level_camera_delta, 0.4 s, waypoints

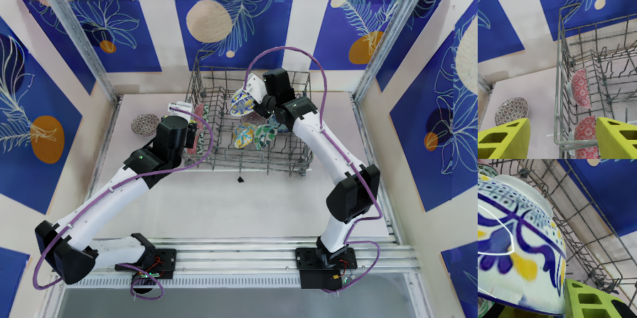R 65 656 623, -27 59 76, 63 -49 60, 6. L -185 633 508, -4 37 93, 97 24 -5, 45. Camera 960, -1 86 51, 100 1 0

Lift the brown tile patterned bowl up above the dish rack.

R576485503530512480494 L441567573453476466501
